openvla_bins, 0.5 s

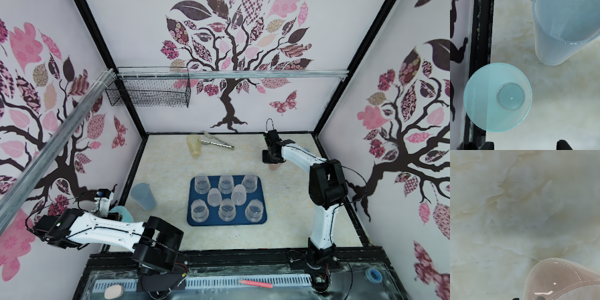R 246 53 1001, 6 24 97, 100 2 -7, 9. L -417 255 684, -6 10 99, 100 1 6, 41. Camera 878, 1 -65 -76

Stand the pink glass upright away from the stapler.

128 130 131 128 128 128 0 128 134 184 129 132 132 113
